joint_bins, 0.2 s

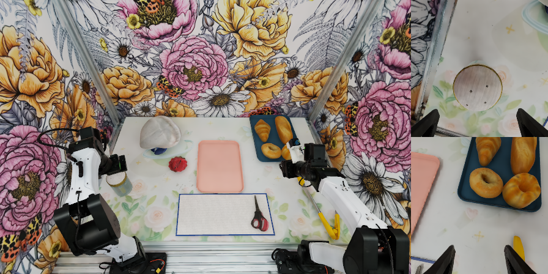R joints -2 72 47 -25 -8 -9, 339 -295 140, 66 11 -75, 17 -99 0, 59. L joints 24 88 78 -66 0 3, 294 434 166, 23 9 -97, 35 -94 0, 92. Camera -131 53 886, 65 0 -76, 0 -100 -1

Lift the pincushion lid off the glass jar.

128 128 128 128 128 128 163 128 128 128 128 128 128 255
